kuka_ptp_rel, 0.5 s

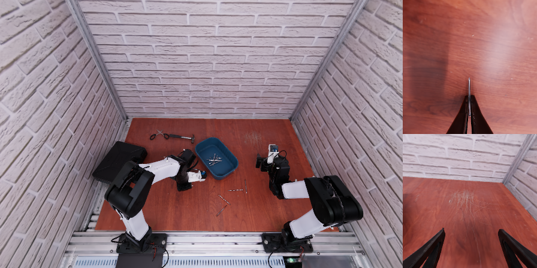R joints 6 90 20 50 10 -2, 386 -297 91, 93 -9 -36, -5 -99 10, 89. L joints -31 99 54 -40 5 47, 251 134 14, 3 -13 -99, -98 -21 0, 2. Camera -115 71 882, 64 -1 -77, -1 -100 1

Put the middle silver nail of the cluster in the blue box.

R: GRIP(89.0)
L: PTP_REL {A1 -1.60, A2 -1.72, A3 21.56, A4 -20.33, A5 -0.61, A6 -3.76}
L: GRIP(0.1)
